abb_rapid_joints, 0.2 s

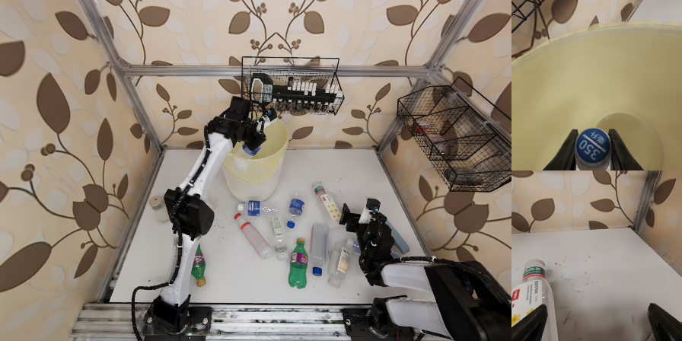R joints 7 79 7 58 17 3, 334 -311 104, 96 -18 -23, -18 -98 3, 93. L joints -21 136 150 -57 14 36, 555 49 257, 58 -48 -66, -78 -55 -29, 28. Camera -57 63 802, 63 1 -77, 1 -100 0
T_ROB_R: MoveAbsJ [7.2,79.0,7.1,58.2,17.4,2.5], vmax, fine, tool0;
T_ROB_R: g_MoveTo 93.2;
T_ROB_L: MoveAbsJ [-20.9,135.9,149.6,-56.6,14.1,35.5], vmax, fine, tool0;
T_ROB_L: g_MoveTo 28.2;

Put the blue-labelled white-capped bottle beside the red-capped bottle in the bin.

T_ROB_L: MoveAbsJ [-20.3,143.0,151.1,-63.0,16.5,34.2], vmax, fine, tool0;
T_ROB_L: g_MoveTo 1.6;
